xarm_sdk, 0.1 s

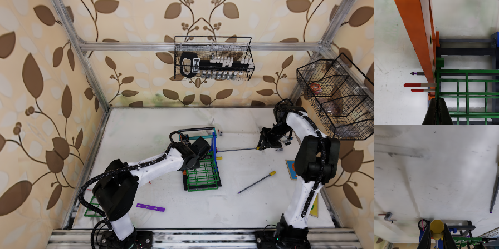R 382 -291 97, -3 34 -94, -100 -9 0, 13. L 294 69 110, 44 4 -90, 10 -100 0, 3. Camera -130 63 898, 63 0 -77, 0 -100 0
right.set_servo_cartesian([382.4, -291.2, 97.5, 179.8, 20.1, -84.9])
right.set_gripper_position(120)
left.set_servo_cartesian([294.5, 68.6, 109.9, 179.9, -26.1, 5.6])
left.set_gripper_position(31)

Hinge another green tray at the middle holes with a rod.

right.set_servo_cartesian([382.6, -284.4, 99.7, 180.3, 20.0, -84.7])
right.set_gripper_position(0)
left.set_gripper_position(0)
